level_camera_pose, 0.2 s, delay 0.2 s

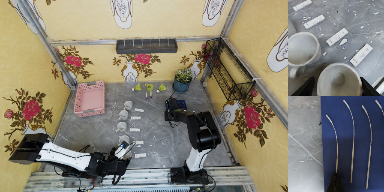R 170 856 511, 3 87 50, 100 -2 -3, 1. L -131 820 235, 41 72 57, 80 2 -60, 74. Camera 878, -2 77 63, 100 3 0
R542714378503587550600498497001 L467705309541572557580502440074

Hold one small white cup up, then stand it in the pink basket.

R537683361515579559580455539000 L469705309542572555579500439064
